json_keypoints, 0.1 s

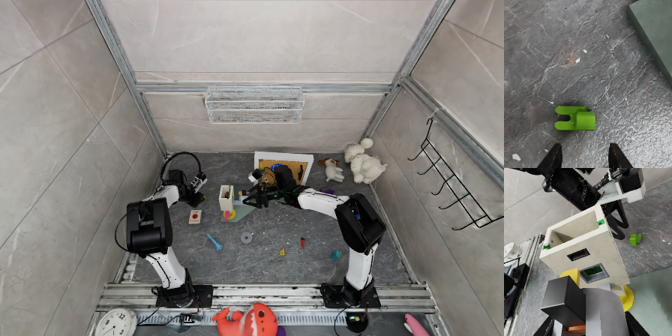R 332 81 166, -2 95 -32, 90 -11 -41, 52. L 404 315 53, 43 -29 -86, -56 -83 0, 36. Camera -120 63 901, 64 0 -77, 0 -100 0
{"right": {"points": [334.6, -32.5, 204.2, 299.4, 85.4, 181.0, 364.2, 77.2, 151.6]}, "left": {"points": [352.5, 349.2, 156.2, 387.9, 291.5, 53.2, 419.2, 338.1, 53.2]}}

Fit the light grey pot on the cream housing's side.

{"right": {"points": [337.9, -21.9, 201.8, 319.6, 95.7, 180.3, 347.4, 94.1, 168.8]}, "left": {"points": [352.5, 349.3, 156.2, 387.7, 291.3, 53.2, 419.3, 338.3, 53.1]}}
